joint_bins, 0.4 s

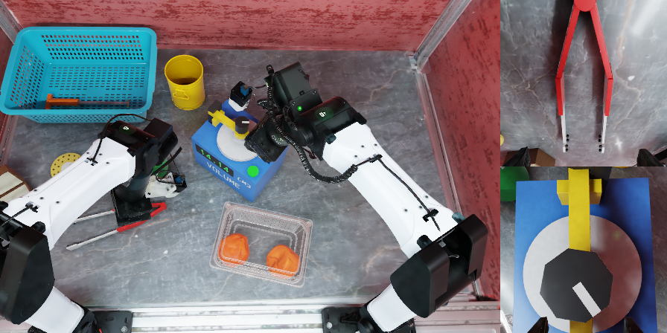R joints 30 101 92 -51 -11 -19, 364 -56 186, 32 40 -86, 79 -61 1, 44. L joints -27 100 73 -76 -13 42, 245 222 87, -11 32 -94, -95 -32 0, 67. Camera 13 2 851, 39 -6 -92, -2 -100 6

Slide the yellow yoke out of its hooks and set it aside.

128 128 129 128 128 128 129 128 128 128 128 128 127 192
